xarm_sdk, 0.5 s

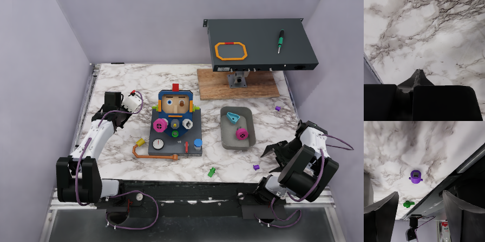R 129 -347 65, -8 21 -97, -95 -32 1, 67. L 333 313 112, 63 -3 -78, -52 -76 -39, 0. Camera -164 42 956, 49 -1 -87, -1 -100 1
right.set_servo_cartesian([129.4, -347.3, 65.0, 179.6, 13.1, -71.7])
right.set_gripper_position(631)
left.set_servo_cartesian([332.8, 313.4, 112.4, -153.5, -29.4, -48.4])
left.set_gripper_position(0)

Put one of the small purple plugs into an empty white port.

right.set_servo_cartesian([132.4, -348.7, 56.5, 179.3, 14.7, -77.8])
right.set_gripper_position(640)
left.set_servo_cartesian([332.9, 313.3, 112.1, -153.5, -29.4, -48.4])
